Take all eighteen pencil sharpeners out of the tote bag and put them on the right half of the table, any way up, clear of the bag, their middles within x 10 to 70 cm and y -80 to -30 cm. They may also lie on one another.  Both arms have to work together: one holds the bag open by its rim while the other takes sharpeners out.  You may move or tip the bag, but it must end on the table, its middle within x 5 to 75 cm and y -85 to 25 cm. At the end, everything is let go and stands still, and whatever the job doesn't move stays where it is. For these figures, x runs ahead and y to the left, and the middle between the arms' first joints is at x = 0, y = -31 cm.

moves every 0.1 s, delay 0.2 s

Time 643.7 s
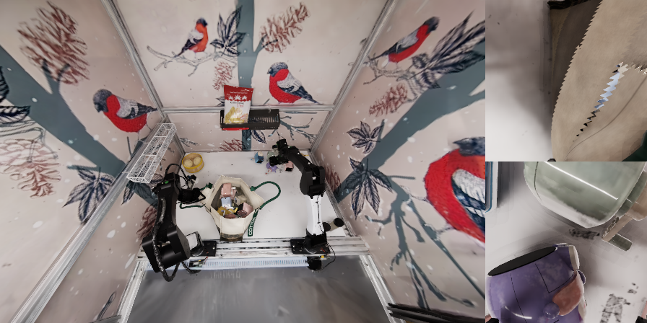C550 R563701420490592538596499527083 L446680339553581526584446496011

R478431468505492500500
R469436459505490500500
R462438448504487499500
R460440442503485499500
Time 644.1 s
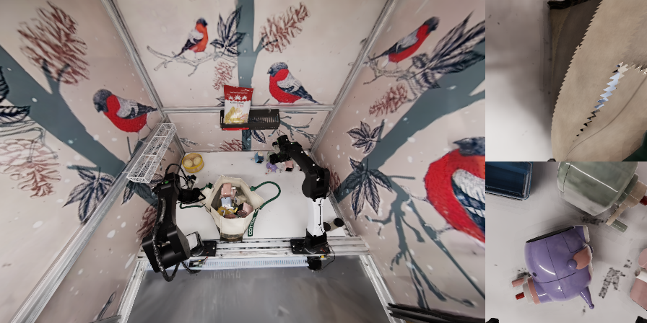C550 R559687413489592538595499532083 L446680339553581526584446496011

R461441441503484499500
R465444441502484499500
R467447440502484499500
R467446440502483499500
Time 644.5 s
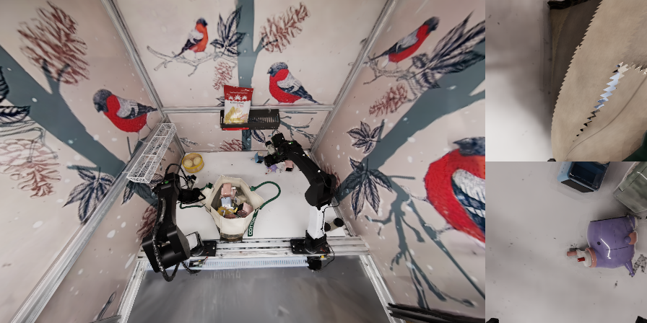C550 R545672398482591538588498547083 L446680339553581526584446496011

R471448447503484500500
R476450454504486500500
R482457457503488500500
R483463458502488500500
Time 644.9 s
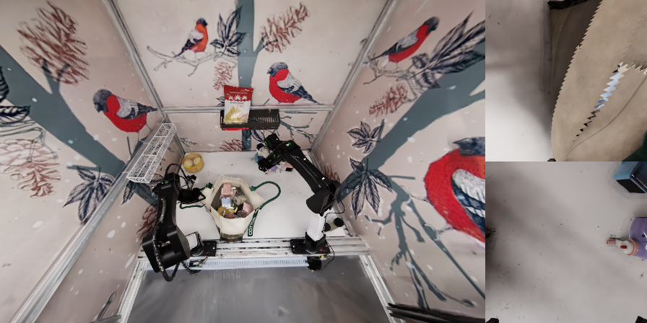C550 R534662383478591534579497561083 L446680339553581526584446496011

R482466457502487500500
R482467456503487500500
R481470455503486501500
R481472455503485501500
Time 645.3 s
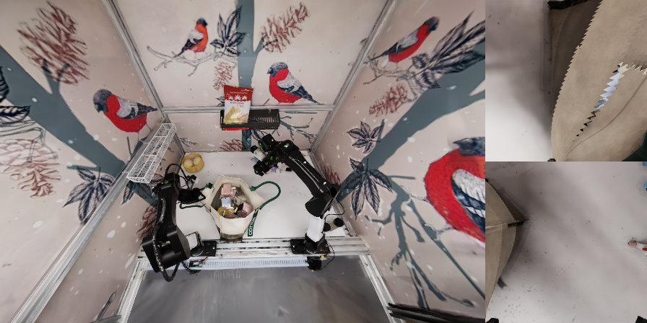C550 R525655371474592530569496573083 L446680339553581526584446496011

R481473456503485501500
R480476456504485502500
R480480456503485502500
R481484457503485501500
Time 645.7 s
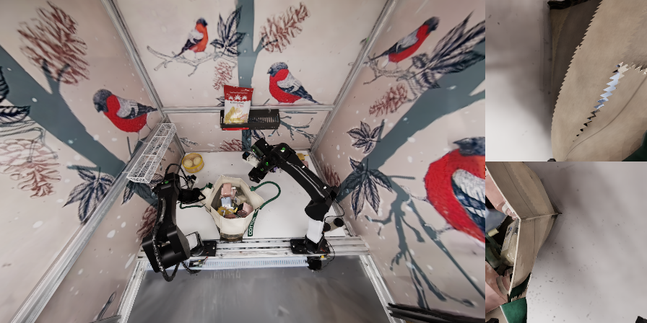C550 R516652358471592525556496583083 L446680339553581526584446496011

R482487458502485501506
R483488460502485501506
R485489463502486501500
R489489469502489501500
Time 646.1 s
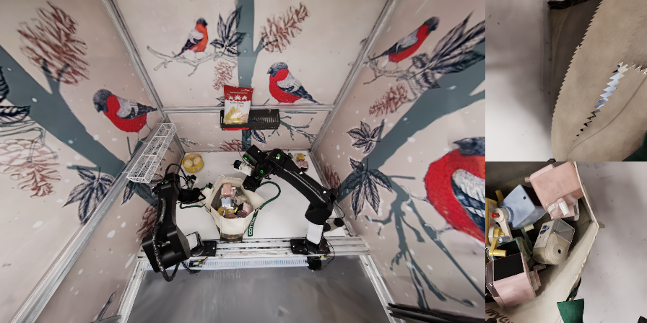C550 R507651346467592520541495591087 L446680339553581526584446496011

R492490474501491501500
R495490479501493501500
R496491481501493501500
R495491483501494501500
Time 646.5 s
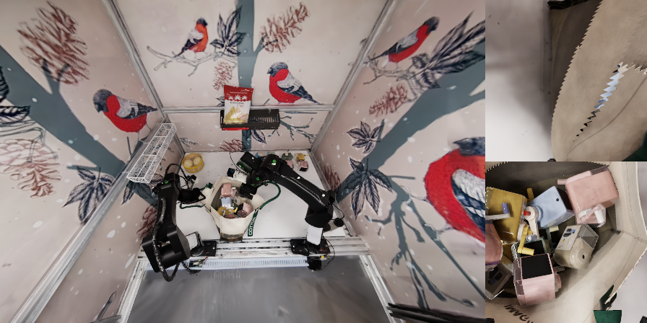C550 R502651338466592517530494595088 L446680339553581526584446496011

R496491485501495501500
R496491487501496501500
R496491488501496502500
R497491491501497502500
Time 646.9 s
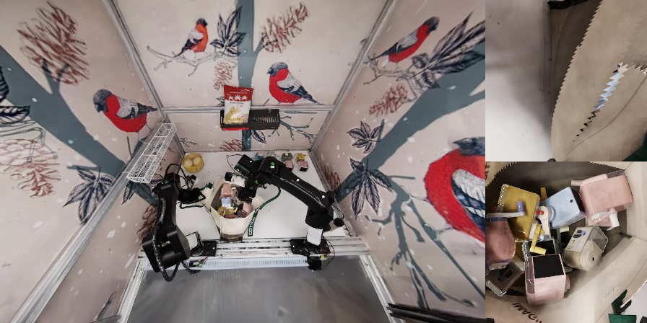C550 R500651334465593515525494597088 L446680339553581526584446496011

R497492491501497501500
R497492491501497501500
R497492492501497502500
R499492493
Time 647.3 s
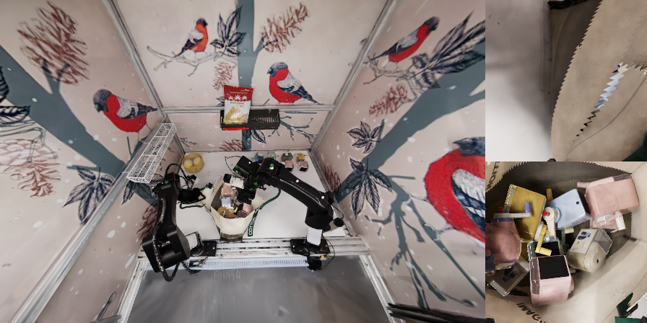C550 R499651332465593514523494597088 L446680339553581526584446496011

R501491495
R501491496
R501491495
R501491495
R501491496
R501492497
R502492498
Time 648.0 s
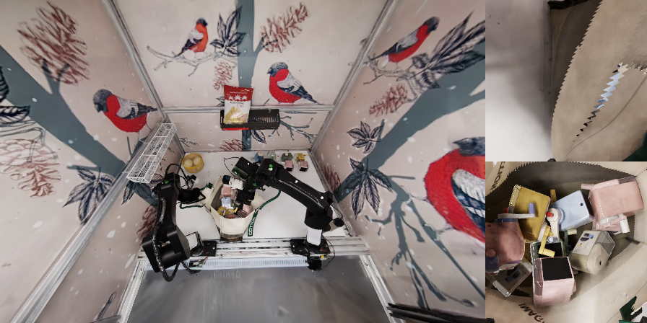C550 R498651331465593514521493598088 L446680339553581526584446496011

R502492498
R502492498
R501494499
R501497499
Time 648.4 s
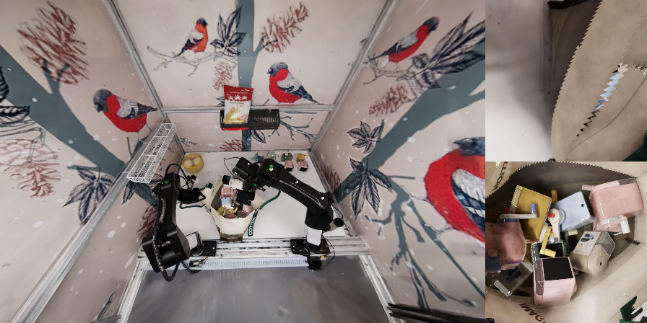C550 R498650330464592514521493598089 L446680339553581526584446496011

hold
R500502499
R500502500
R500502500
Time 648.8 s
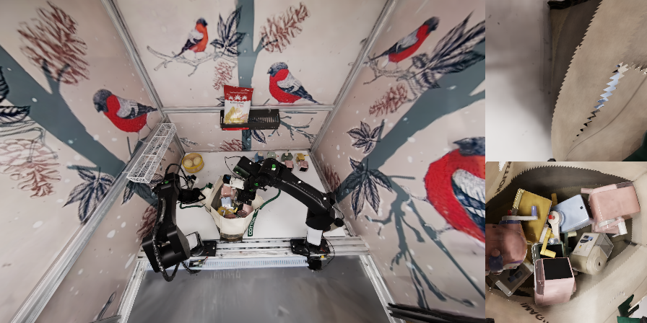C550 R498649330463592515521493598089 L446680339553581526584446496011

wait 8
R501517499497500494500
R502531499494500489500
R502544498492500484500
R501554498490500481500
R502558498490500480500
R503557497490500481500
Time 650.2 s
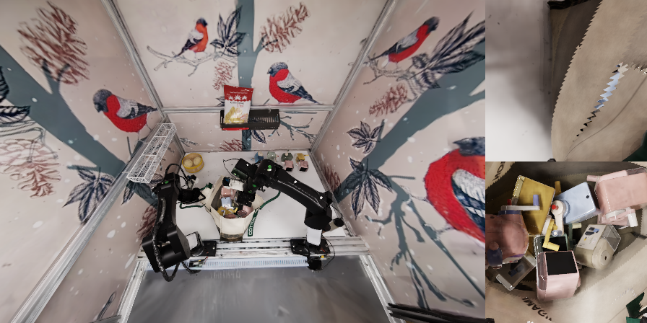C550 R499655329470595511520495598089 L446680339553581526584446496011

R504554497491500483500
R504552497491501484500
R504552497492501486500
R502549497494501489500
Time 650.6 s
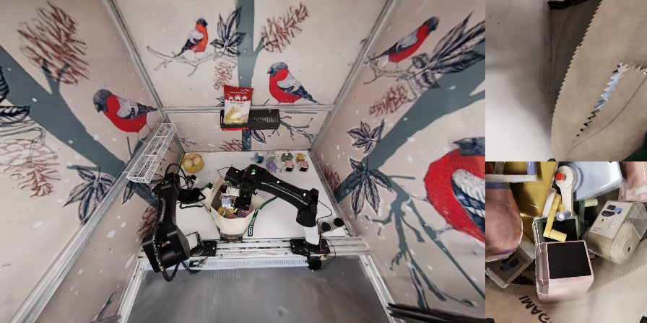C550 R500671329487599502519501598089 L446680339553581526584446496011

R502544498495501491500
R499537500497501493500
R497529500498501495500
R498527500498501495500
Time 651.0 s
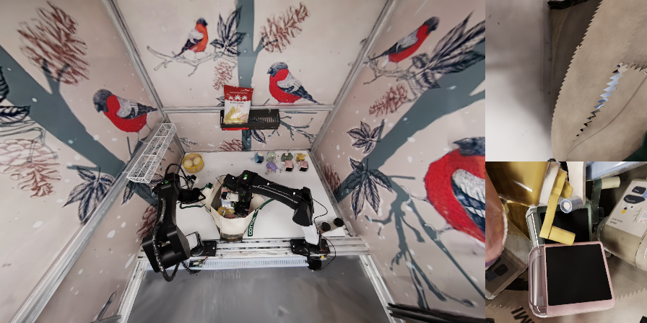C550 R501683327498600496519504598089 L446680339553581526584446496011

R499524500498501495500
R499523499498501495500
R500522499498501495500
R501522498498501495500
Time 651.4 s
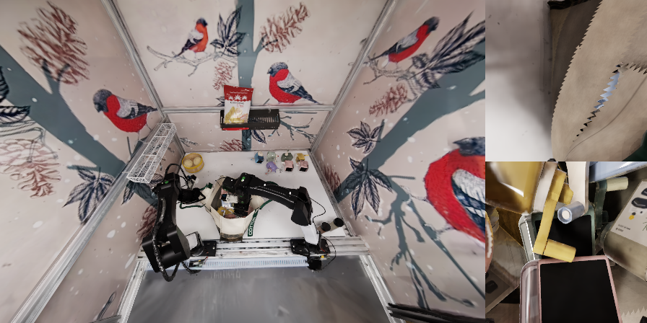C550 R501688327500600495519505598089 L446680339553581526584446496011

R501521498498501495500
R501521498497501495500
R501519498498501495500
R501517498498501495500
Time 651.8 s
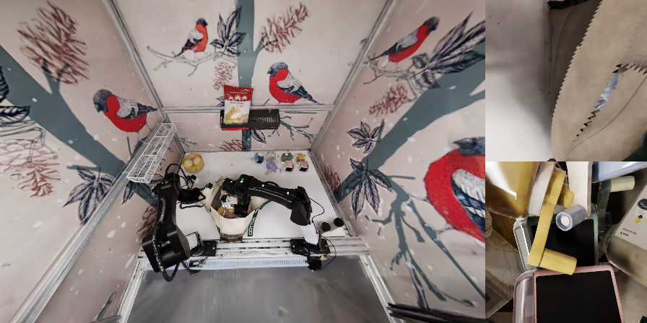C550 R501691327501600495519505598089 L446680339553581526584446496011

R502514498498501495500
R501513498498501496500
R502512498498501496500
R502512498498501496460
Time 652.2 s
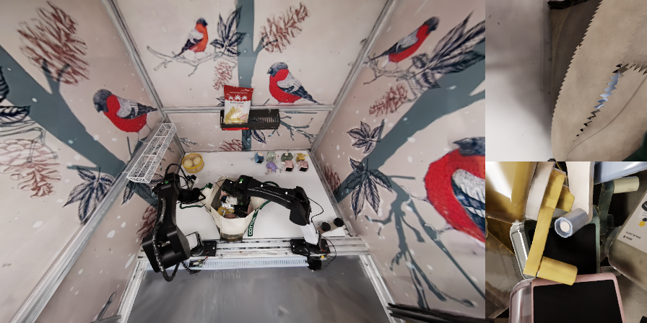C550 R501693327502600494519505598089 L446680339553581526584446496011

R502510498498501496460
R501507498499500497460
R501505499499500498460
R501505499499500498460
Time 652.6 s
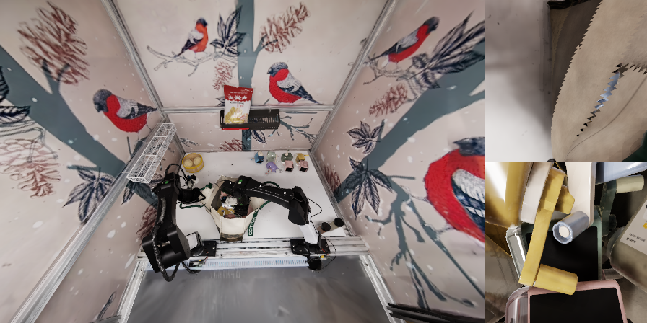C550 R501694327503600493520506598064 L446680339553581526584446496011

R501505499499500498460
R501505499
R501505499
R501505499
R501505499
R501505499
R501505499
R501505499
R501505499
R501490499500500499490
R500475500500500500490
R500455500502500505490
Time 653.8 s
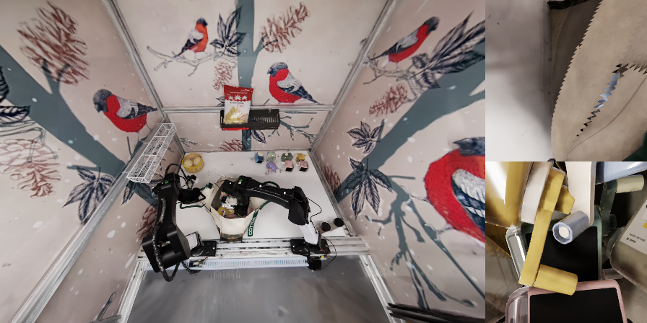C550 R501694327504600493520506598064 L446680339553581526584446496011

R500435501505500510490
R503420501508501516490
R505407502511501522490
R507423500510501519490
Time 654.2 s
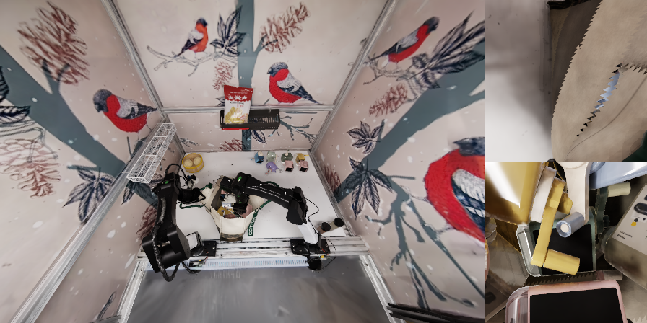C550 R499687328501600494520505598064 L446680339553581526584446496011

R509423506511504520490
R509426512512506521490
R510423522514510523490
R513417528516513525490
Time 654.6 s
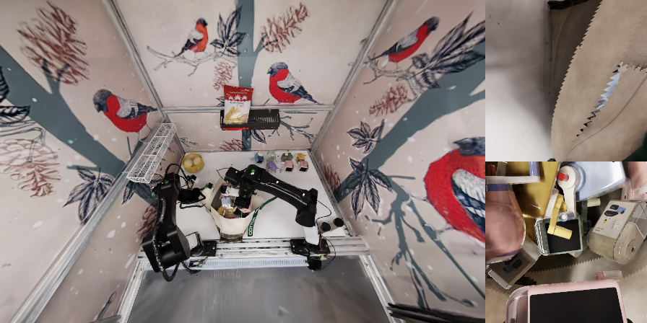C550 R499668328484599502521501598064 L446680339553581526584446496011

R513432524513511520490
R516440531513514518490
R518447539512517517490
R521454547512519516490
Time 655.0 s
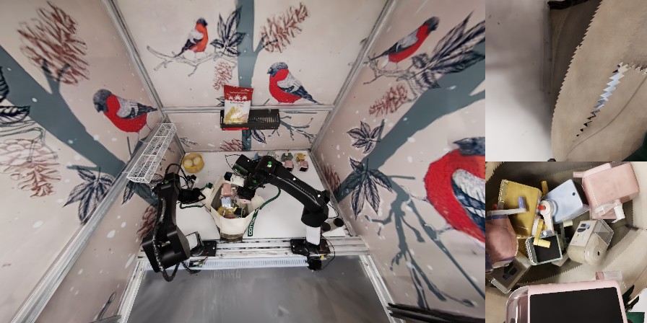C550 R501651334468594513531497595064 L446680339553581526584446496011

R522457552513520515490
R520461550513519514490
R517467548513518514490
R515473548513517514490
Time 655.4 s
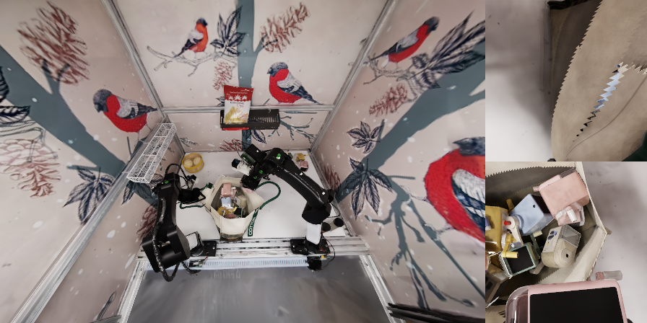C550 R506647347466591523547496588064 L446680339553581526584446496011

R515480549513517513490
R515485548513516512490
R513486547514515512490
R512486546515515512490
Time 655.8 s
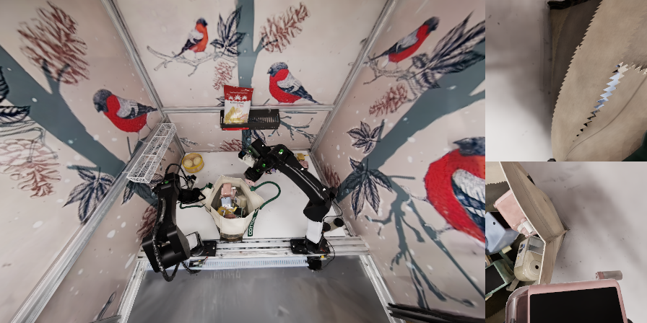C550 R511650360467590530561496579064 L446680339553581526584446496011

R512487545516514512490
R511488545516514512490
R511487545516513512490
R510487546517513512490
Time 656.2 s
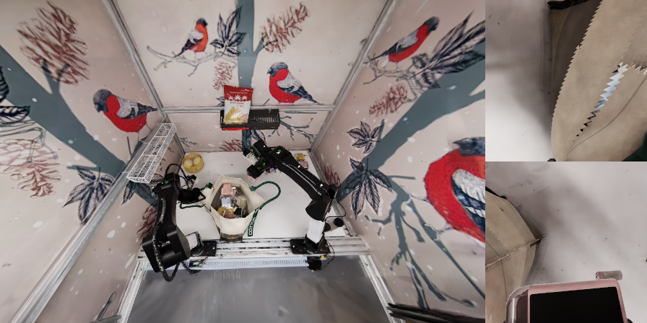C550 R515659370471589535571496570064 L446680339553581526584446496011

R510487547517513512490
R511488547516512511490
R511487548517512510490
R510491549516512510490
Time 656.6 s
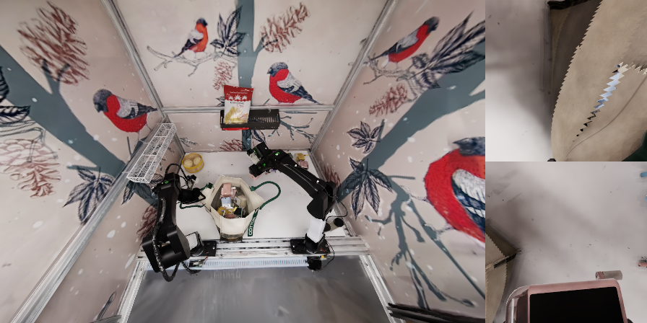C550 R519669380472587540579497562064 L446680339553581526584446496011

R509498549515512508490
R509503550514512507490
R510506550513512507490
R511505550513512507490
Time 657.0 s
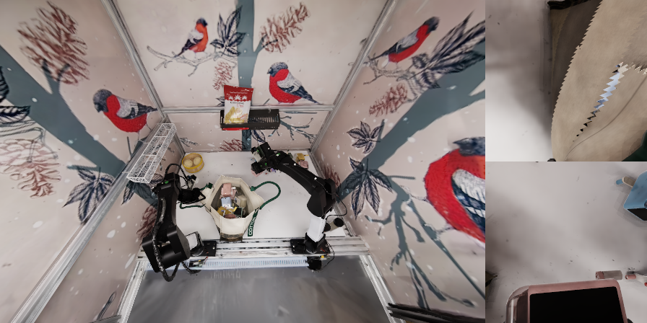C550 R523675390473584547585497553064 L446680339553581526584446496011

R512502550514512507490
R511501551514512507490
R511501551514511506490
R511502551514511506490
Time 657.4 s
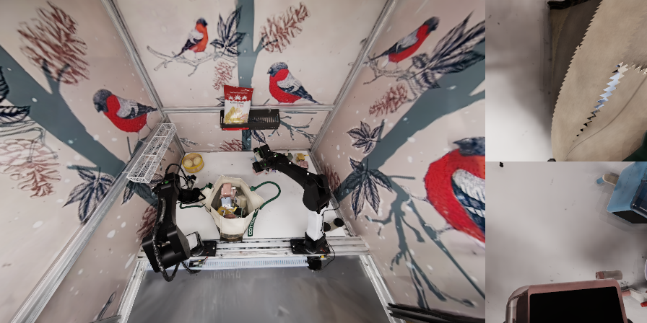C550 R526686400476583550589498545064 L446680339553581526584446496011

R512503550514511506490
R512501550515511506490
R510502545515509505490
R508502539514507505490
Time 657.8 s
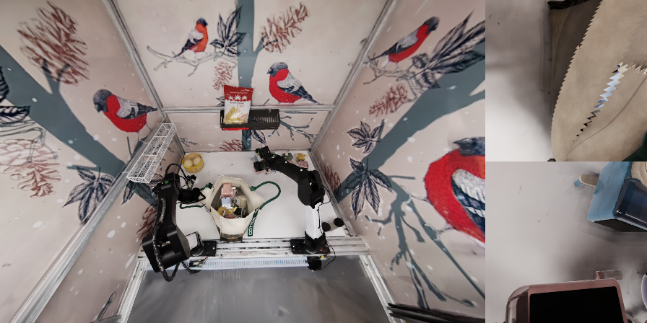C550 R530697410479582553593499537064 L446680339553581526584446496011

R506499533514506504490
R505496529513505504490
R504491527513505504490
R505491523512504503490
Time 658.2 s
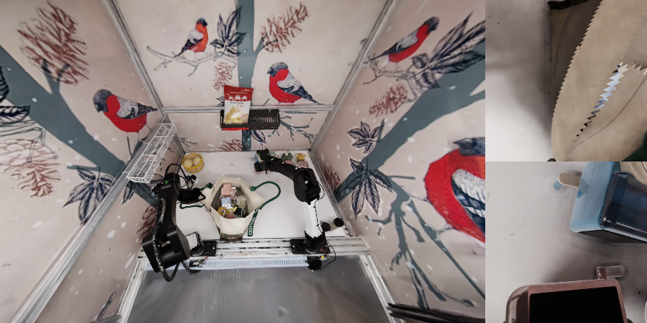C550 R531706416481580556595500532064 L446680339553581526584446496011

R506495519510504502490
R507497516508504502490
R508500513506504501490
R508503511505503500490
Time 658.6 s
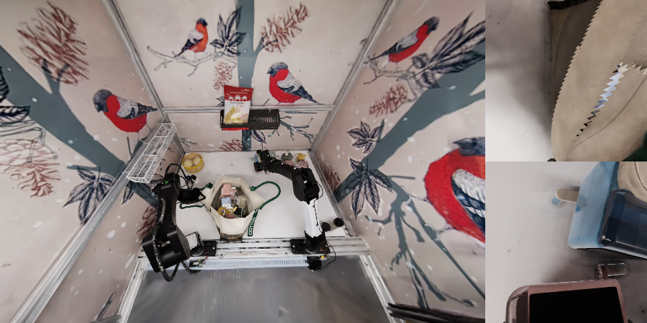C550 R531707419479576561595501531063 L446680339553581526584446496011

R509506510504503500490
R509508508503503500490
R509508507502503499490
R509508506501503499490
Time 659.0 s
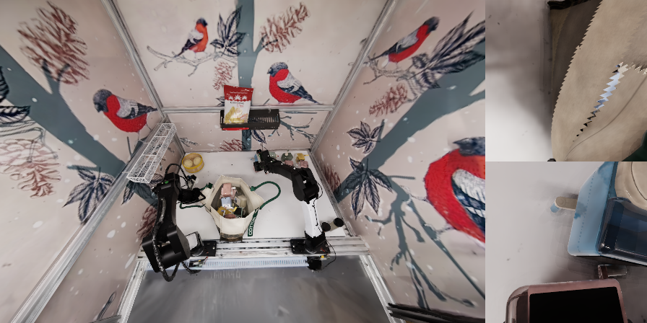C550 R530707421479574564595501531063 L446680339553581526584446496011

R510508505501503499490
R510508504501503499490
R510508504500503499490
R510508503
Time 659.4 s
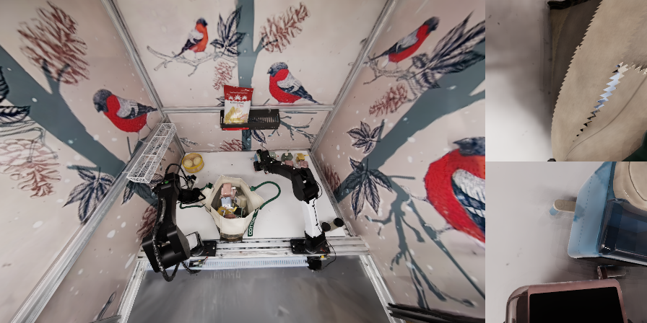C550 R530707421478573565595501531063 L446680339553581526584446496011

R510508502
R509507501
R508507500499502498490
R508507500499502498490
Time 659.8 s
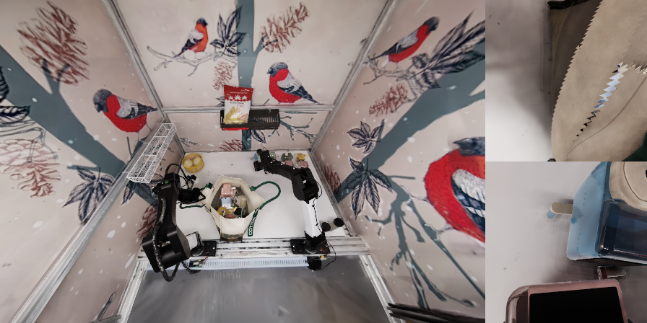C550 R530707422478572566595501530063 L446680339553581526584446496011

R508507500499502498490
R508507499498502498490
R508507499498502498490
R507507499498501498490
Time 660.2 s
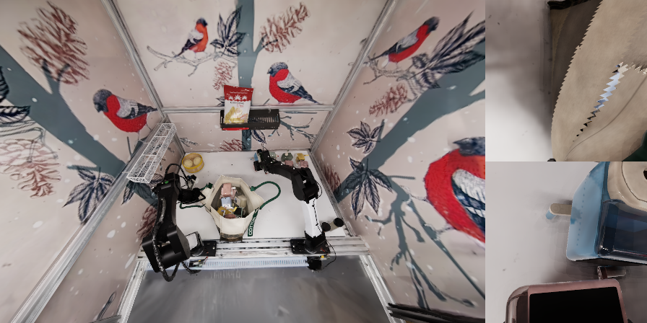C550 R531707423478572566595501530063 L446680339553581526584446496011

R506507498498501498490
R506507498498501498490
R505507497498501498490
R505507497498501498490
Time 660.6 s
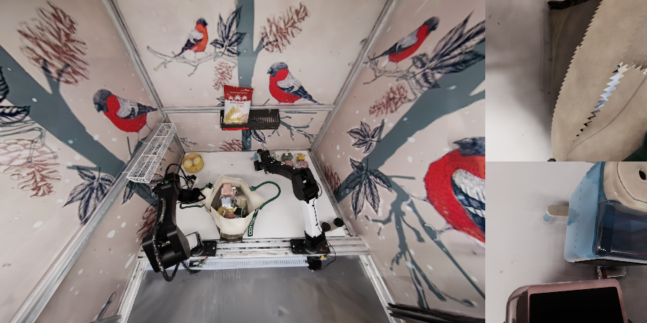C550 R531707423478571567596501529063 L446680339553581526584446496011

R501500497498500499520
R496493498499499500520
R496491498499499500518
R491477503504498502500
R488452502507498504500
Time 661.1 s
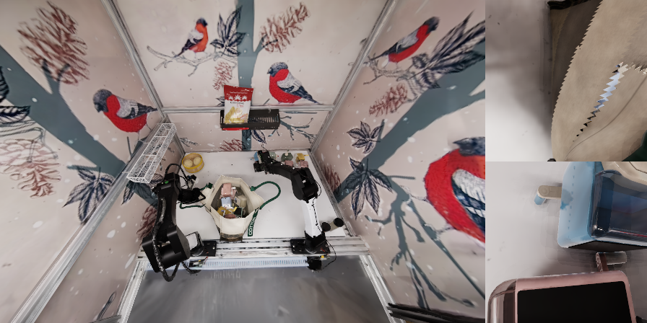C550 R533712421482576563596500528082 L446680339553581526584446496011

R488437497508498505500
R485418484506497508500
R484417489508498509500
R483424497510498510500
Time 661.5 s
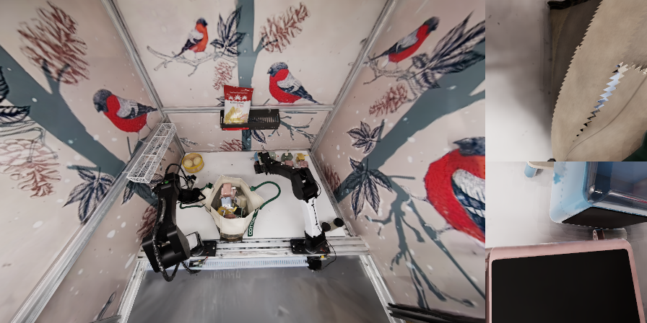C550 R535713418484580558596499528082 L446680339553581526584446496011

R477421489509497512500
R469418473503496516500
R469420477504495515500
R471426487507495514500
